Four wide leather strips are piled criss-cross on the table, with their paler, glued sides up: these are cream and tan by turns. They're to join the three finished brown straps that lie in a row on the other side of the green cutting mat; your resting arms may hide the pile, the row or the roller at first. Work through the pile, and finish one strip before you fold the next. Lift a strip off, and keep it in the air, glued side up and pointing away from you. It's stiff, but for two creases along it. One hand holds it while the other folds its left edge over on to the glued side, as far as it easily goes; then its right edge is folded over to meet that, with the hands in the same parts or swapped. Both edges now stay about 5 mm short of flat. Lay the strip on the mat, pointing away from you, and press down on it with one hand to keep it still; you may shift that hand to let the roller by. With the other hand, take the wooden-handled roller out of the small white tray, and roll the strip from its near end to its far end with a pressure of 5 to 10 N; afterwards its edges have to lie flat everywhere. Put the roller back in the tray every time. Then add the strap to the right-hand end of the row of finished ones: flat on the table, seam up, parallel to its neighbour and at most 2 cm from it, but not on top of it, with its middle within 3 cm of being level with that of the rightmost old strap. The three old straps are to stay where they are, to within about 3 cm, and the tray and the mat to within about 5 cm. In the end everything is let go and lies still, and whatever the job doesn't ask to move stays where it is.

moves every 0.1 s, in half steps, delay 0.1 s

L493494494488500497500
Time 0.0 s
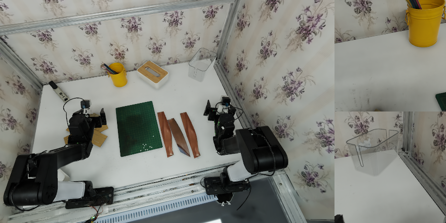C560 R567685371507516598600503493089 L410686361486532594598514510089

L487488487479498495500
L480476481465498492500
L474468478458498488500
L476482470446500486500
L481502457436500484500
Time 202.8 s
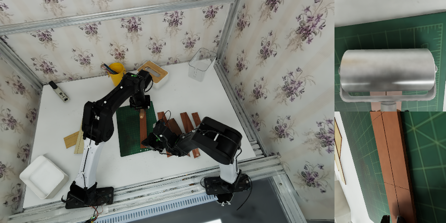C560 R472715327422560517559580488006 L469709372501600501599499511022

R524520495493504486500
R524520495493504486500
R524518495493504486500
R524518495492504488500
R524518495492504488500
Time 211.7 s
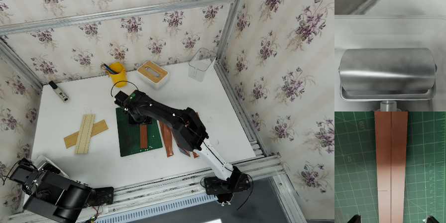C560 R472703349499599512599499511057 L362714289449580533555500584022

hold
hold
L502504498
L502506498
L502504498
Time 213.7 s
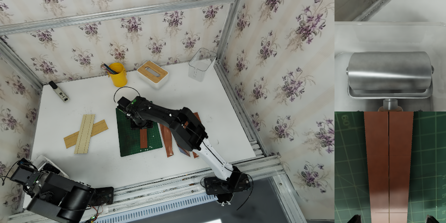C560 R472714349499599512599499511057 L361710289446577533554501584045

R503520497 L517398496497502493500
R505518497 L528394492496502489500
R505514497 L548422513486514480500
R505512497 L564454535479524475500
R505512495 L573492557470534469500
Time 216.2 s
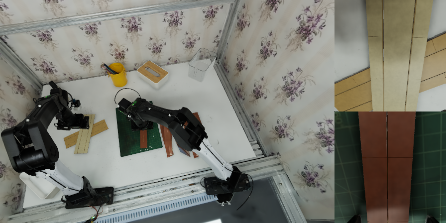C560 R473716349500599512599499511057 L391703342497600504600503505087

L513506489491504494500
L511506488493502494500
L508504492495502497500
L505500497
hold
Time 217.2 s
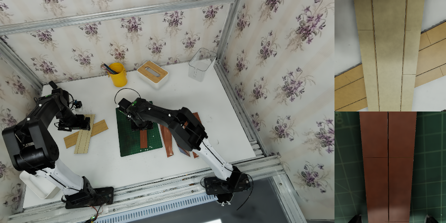C560 R472717349499599511599500512053 L393703341500600500600500503087

R504500501502500498492
R506500499502500498492
R506500499500500498492
R506500499500500498492
R504500501500500498492
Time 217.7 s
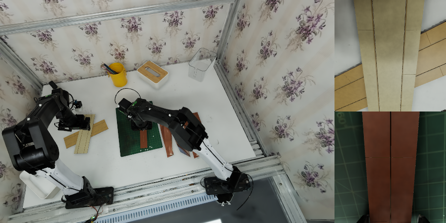C560 R472717349498599512599500512040 L393703341500600500600500503087

R502500500500500498492
R502500500500500498492
R502500500500500498492
R502500500500500498495
R502500500500500498495
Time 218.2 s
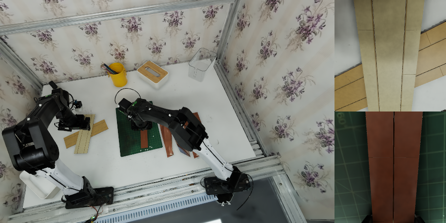C560 R472717349498599512599500512035 L393703341500600500600500503087

R502500500500500498506
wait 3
R502486500
R502470500
R514448501
R520428502
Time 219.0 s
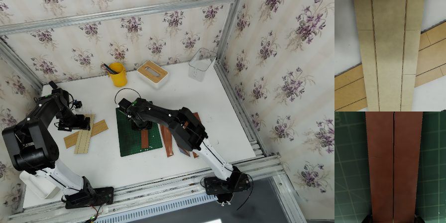C560 R474716348501599511599497511035 L393703341500600500600500503087

R544408504503498505500
R562380506504494509500
R594374511506494512500
R610384514508494512500
R621422509506492510500
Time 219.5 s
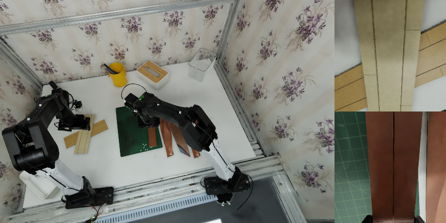C560 R489703348504599510599495513035 L393703341500600500600500503087

R619452508506490510500
R617470510508488512500
R612474513509488514500
R609470516511486517500
R605468517513486517500
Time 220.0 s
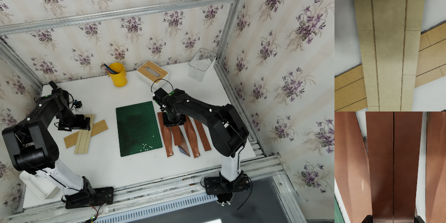C560 R519701347507600507599492514035 L393703341500600500600500503087

R605470517511484517500
R608474514511484515500
R606482513511482513500
R602488511511482513500
R583502513511480513500
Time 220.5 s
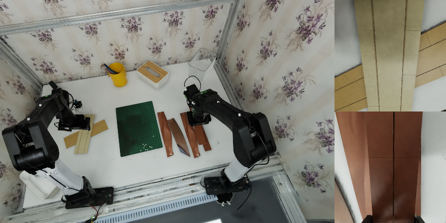C560 R547701346505600507598494517035 L393703341500600500600500503087

R568514515511482513500
R549524517514482511500
R543528520514484511500
R532522522516484512500
R523516526518488512500
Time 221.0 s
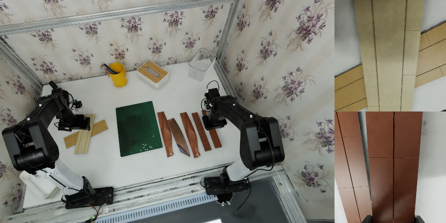C560 R562709345505600505598494521035 L393703341500600500600500503087

R506504526516490512500
R494494525516492510500
R487488524514494509500
R487488520512496509500
R486490515510496510500
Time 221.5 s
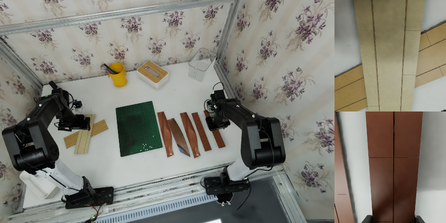C560 R565710347504600508597494524035 L393703341500600500600500503087

R487490513510496510500
R490490510508498508500
R494490509507500506500
R498488508505500503500
R499492504
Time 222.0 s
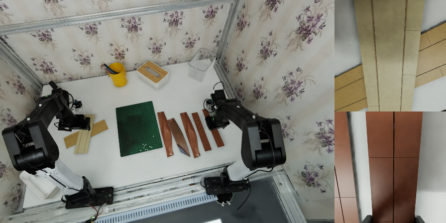C560 R563710348500599511597497526035 L393703341500600500600500503087

R500496502
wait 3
R494512499
R488524497
R486534497
R485542495
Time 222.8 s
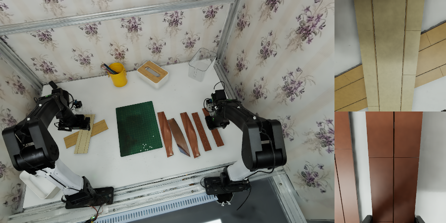C560 R562711348499599513596497526035 L393703341500600500600500503087

R489540495
R493536496
R496528499
R496524499
R497522497
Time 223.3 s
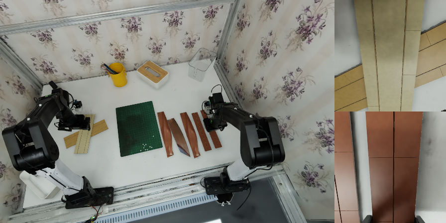C560 R561715349499599514596498526035 L393703341500600500600500503087

R497520493
R497518493
R498516491
R498516491
R498516491494502499500
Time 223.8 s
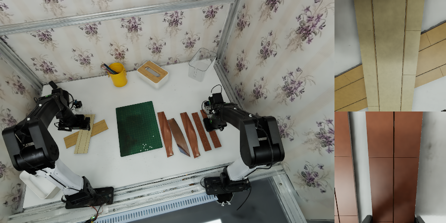C560 R561715349499599514596498526035 L393703341500600500600500503087

R498514491
R499508494
hold
hold
hold
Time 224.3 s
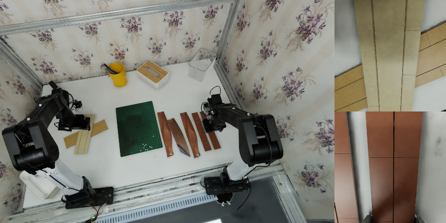C560 R561717348499599512597498525035 L393703341499600500600501503087

R502500500500500500514
R504500501500500500506
R504500501
R504500501
R504500501
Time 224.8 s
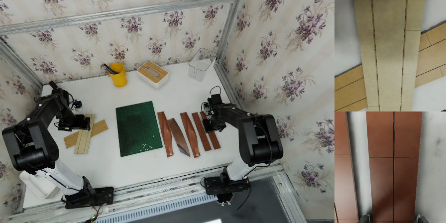C560 R561717348499599512597498525041 L393703341499600500600501503087

R504500501
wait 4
R502482500 L502516500
R502466500 L502530502
R502432502 L502552502
R501402506 L502566500
R484388507504502511500 L502562502
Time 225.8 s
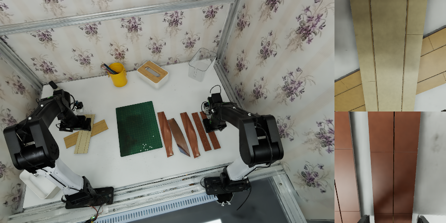C560 R561712348499599511597498526041 L393709341500600500600500503087

R467394499500502520500 L501548504
R447428488492504535500 L500532508
R432456483488506544500 L499524506
R420470482488508553500 L500522502
R414472491491510557500 L500522498
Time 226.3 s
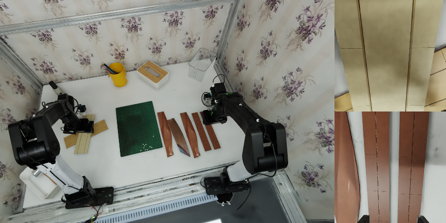C560 R553700348482598510596515524041 L393715342499600501600501503087

R410470500493512560495 L501518496
R407470504495512560495 L501514494
R405472505494510562495 L501512494
R405478501494510562500 L502510492
R403478501492508562500 L502510492
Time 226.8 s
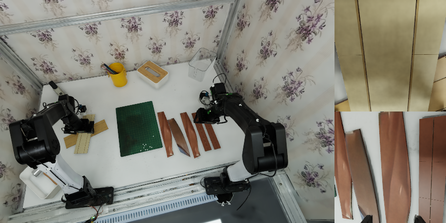C560 R539697348451587509587547516035 L393716342499600501600501503087

R401476502494508562500 L504510493
R400472506494508564500 L501508494
R402470507496508565500 L501506496
R404466509496508565500 L501504496
R403462511498506565500 L501504496
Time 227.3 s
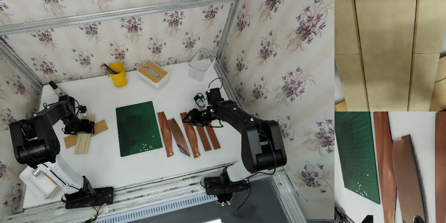C560 R523697347426566508567574507035 L393716342499600501600501503087

R404458515498506565495 L500504498
R406454516500506566495 L501504496
R408450518502506566495 L500504498
R408444518504506566500 L500504498
R409436521507508567500 L500504498
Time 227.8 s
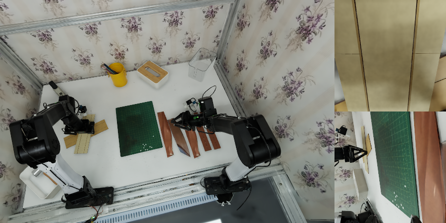C560 R508698347409539510539592497028 L393716342499600501600501503087

R409428521509508570500 L500504498
R418422518512508566500 L500504498
R423420515512508564500 L500504498
R446424511515508551500 L500504498
R471424510516506536500 L500504498
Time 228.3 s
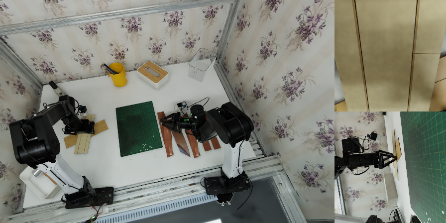C560 R493698348402514512512599490028 L393716342499600501600501503087

R491422514519506527500 L500504498
R495440513516504518500 L500504498
R496456509513504513500 L500504498
R496464507512502509500 L500504498
R496470507511502507500 L500504498
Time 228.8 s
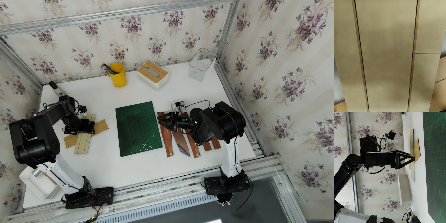C560 R492691349401504514503600495028 L393716342499600501600501503087

R497478505509502506500 L500504498
R497484503505500503500 L500504498
R500490502 L500504498
R500496500 L500504498
L500504498
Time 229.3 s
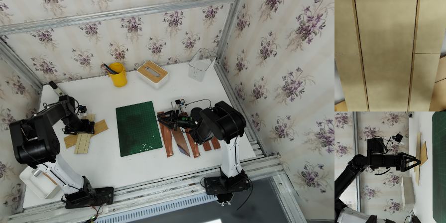C560 R492688350401501515501600499028 L393716342499600501600501503087

L500504498
L500504498
L500504498
L500504498
L500504498
L500504498
L500504498
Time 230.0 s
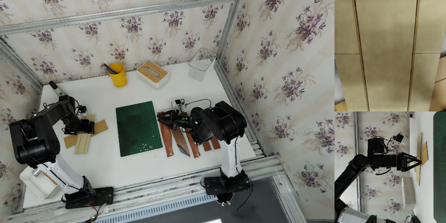C560 R492688350401501515501600498028 L393716342499600501600501503087

L500504498498498500495
L500504498498498500495
L500504498498498500493
L500504498498500500493
L500504498498500500493
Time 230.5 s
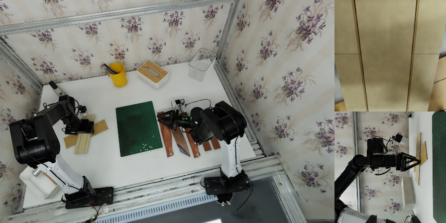C560 R492689350401501515501600498028 L393716342500600501600500504079

L500504498498500500493
L500504498498500500493
L500504498498500500493
L501504496498502500493
L501504496498502500493
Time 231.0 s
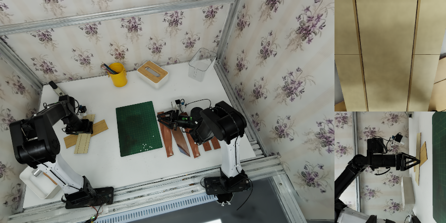C560 R492689350401501515501600498028 L393716342500600501600500504067

L501504496498502500493
L501504496498502500495
L501504496498502500495
L501504496498502500506
L501504496
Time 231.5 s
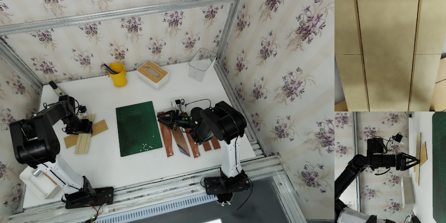C560 R492689350401501515501600498028 L393717342500600501600500504066

L501504496
L501504496
L501504496
L501504496
L501504496
L501504496
L501488496
L501474496
L509450498
L518426500
L537394510502500500500
L553368520506498501500
L575360521510496502500
L593364517508494502500
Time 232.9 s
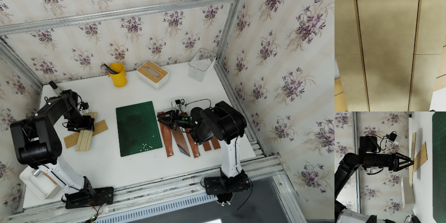C560 R492689350401501515501600498028 L401704344500600498600500503066

L610396510504494501500
L621422509502492500500
L624442512502490500500
L626450516502486500500
L626458522504486499500
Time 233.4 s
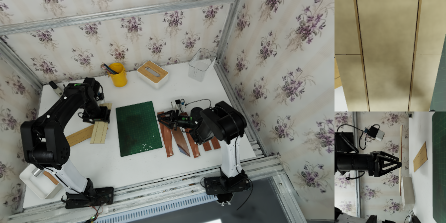C560 R492689350401501515501600498028 L427693348499600499600501501066

L626468522502484498500
L627470520502486498500
L626466522502486498500
L624464522502486498500
L622464521502486498500
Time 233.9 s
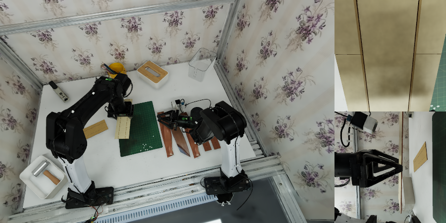C560 R492689350401501515501600498028 L455692353499600500600501504066

L607466516500488498500
L592468508500488500500
L565470502498490500500
L548470498498492500500
L524472495498494500500
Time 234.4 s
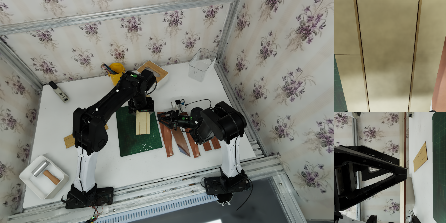C560 R492689350401501515501600498028 L475691357499600500600501508066

L508472494
L500472492
L499472496
L500472498
L502474500
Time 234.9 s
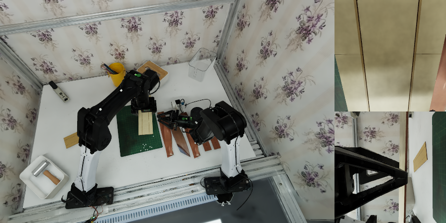C560 R492689350401501515501600498028 L476691356498600499599502510066

L502478498
L500484498
L500488498
L500490500
L502492500
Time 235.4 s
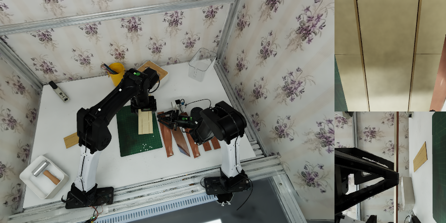C560 R492689350401501515501600498028 L476689356499600499599501510066

L500494500
L500494500
L500494500
L500494500
L500494500
L500494500
L500494500
L500496500
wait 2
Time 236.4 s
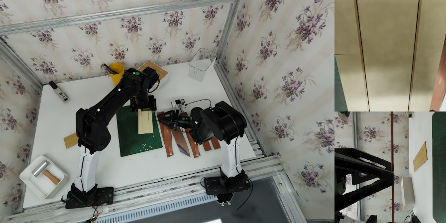C560 R492689350401501515501600498028 L476687356500600500599500510066

L500504500
L500504502
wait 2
R486498499
R472498498
R449498497
R433498499
